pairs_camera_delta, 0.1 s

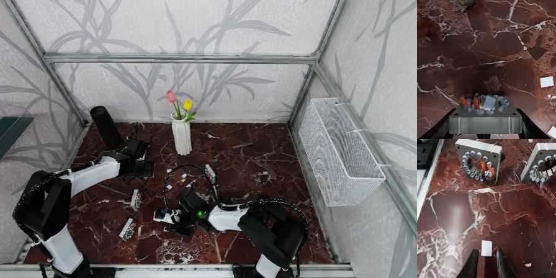R -151 325 803, -75 43 50, -1 -76 65, 24. L -285 139 939, 0 25 97, 100 1 0, 67. Camera 867, 1 -64 -76

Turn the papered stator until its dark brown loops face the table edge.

R: rotation rx=+0.0 ry=+0.0 rz=-0.1 grip=+1 | L: position x=-1 y=+2 z=+0 rotation rx=-0.3 ry=-0.1 rz=+0.0 grip=+21
